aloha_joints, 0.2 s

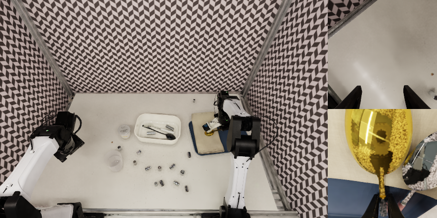R joints -5 131 104 -59 11 -112, 453 -377 20, 5 -20 -98, 96 28 -1, 11. L joints 2 73 62 -64 -18 -49, 252 364 153, 22 32 -92, 80 -60 -1, 58. Camera -111 -60 877, 64 1 -77, 0 -100 -1
[0.027, 1.268, 1.078, -1.120, -0.323, -0.863, 0.65, -0.090, 2.284, 1.818, -1.029, 0.190, -1.955, 0.12]

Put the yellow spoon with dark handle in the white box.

[0.027, 1.268, 1.078, -1.120, -0.323, -0.863, 0.65, -0.086, 2.274, 1.848, -1.060, 0.192, -1.951, 0.00]
